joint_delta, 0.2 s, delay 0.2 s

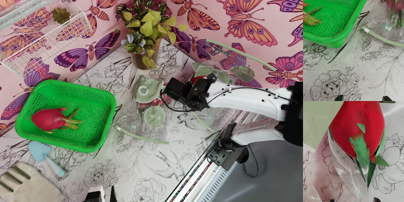R joints 13 80 47 -49 40 108, 260 -353 98, 26 -59 -76, -94 2 -33, 35. L joints -36 42 35 -27 2 2, 220 138 193, 66 -51 -56, -61 -79 0, 36. Camera 163 7 749, 27 -29 -92, -73 -69 1

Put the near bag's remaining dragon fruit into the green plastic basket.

R447465420634475401501
